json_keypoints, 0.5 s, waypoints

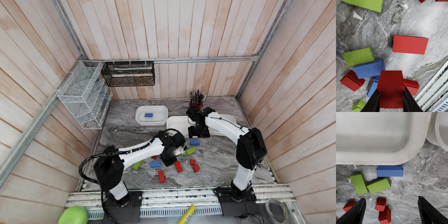R 305 -132 115, 7 -1 -100, 0 -100 1, 77. L 170 53 94, 2 -5 -100, -90 -43 0, 31. Camera -121 48 897, 63 0 -78, -3 -100 -2
{"right": {"points": [295.9, -130.7, 235.0, 304.8, -83.9, 114.7, 304.7, -180.5, 115.9]}, "left": {"points": [167.3, 58.2, 214.1, 147.4, 41.7, 94.3, 193.2, 63.5, 94.4]}}

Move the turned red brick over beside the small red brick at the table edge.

{"right": {"points": [295.7, -130.7, 235.1, 304.8, -83.7, 114.9, 304.6, -180.6, 116.0]}, "left": {"points": [108.0, -33.2, 198.8, 97.4, -40.6, 79.0, 117.3, -42.2, 79.0]}}
